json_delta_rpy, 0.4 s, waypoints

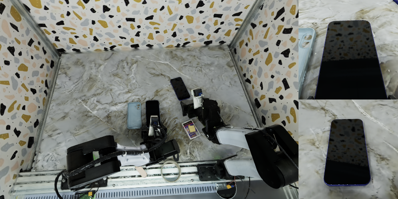R 337 -217 49, 84 22 -49, 25 -97 0, 92. L 227 -16 28, 90 -1 -45, -2 -100 -1, 71. Camera -8 10 775, 45 -1 -89, -5 -100 -1

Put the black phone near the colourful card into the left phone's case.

{"right": {"position": {"x": 0.0, "y": -0.1, "z": 0.1}, "rotation": {"roll": -0.2, "pitch": -0.2, "yaw": -0.1}, "grip": 1.00}, "left": {"position": {"x": 0.1, "y": 0.7, "z": -7.9}, "rotation": {"roll": -0.1, "pitch": 0.1, "yaw": 0.4}, "grip": 0.33}}
